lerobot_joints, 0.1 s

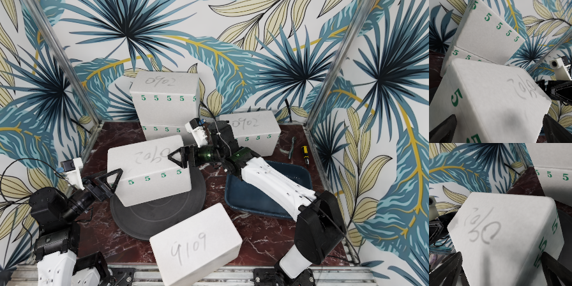R joints 37 92 77 -13 -32 23, 328 51 278, 27 88 -40, 66 -47 -59, 94. L joints 21 29 25 -1 50 -34, 256 258 277, 86 -50 -8, -35 -71 62, 94. Camera -109 -55 877, 63 -1 -78, 0 -100 2
{"right_j1.pos": 36.6, "right_j2.pos": 92.1, "right_j3.pos": 76.7, "right_j4.pos": -12.5, "right_j5.pos": -32.5, "right_j6.pos": 23.1, "right_grip.pos": 100, "left_j1.pos": 21.0, "left_j2.pos": 29.4, "left_j3.pos": 25.3, "left_j4.pos": -1.3, "left_j5.pos": 50.0, "left_j6.pos": -33.8, "left_grip.pos": 100}

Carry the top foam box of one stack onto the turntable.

{"right_j1.pos": 40.4, "right_j2.pos": 93.9, "right_j3.pos": 72.6, "right_j4.pos": -0.3, "right_j5.pos": -38.0, "right_j6.pos": 22.6, "right_grip.pos": 100, "left_j1.pos": 23.5, "left_j2.pos": 31.7, "left_j3.pos": 21.3, "left_j4.pos": 7.5, "left_j5.pos": 64.2, "left_j6.pos": -29.9, "left_grip.pos": 100}
